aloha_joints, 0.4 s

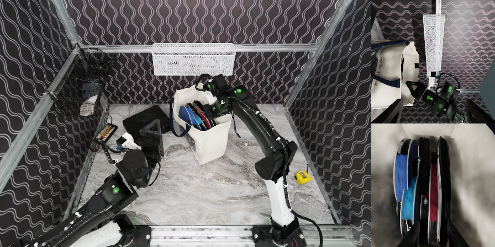R joints 31 126 142 -75 4 6, 452 -47 244, 46 21 -86, 41 -91 0, 36. L joints -48 43 45 -1 -36 -90, 264 160 365, 98 -20 -1, 1 -1 100, 83. Camera -137 62 892, 63 0 -77, 0 -100 0
[-0.837, 0.758, 0.777, -0.022, -0.627, -1.573, 0.88, 0.543, 2.204, 2.482, -1.312, 0.062, 0.096, 0.38]

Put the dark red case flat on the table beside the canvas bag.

[-0.837, 0.758, 0.777, -0.022, -0.627, -1.573, 0.87, 0.540, 2.160, 2.302, -1.148, 0.060, 0.095, 0.38]
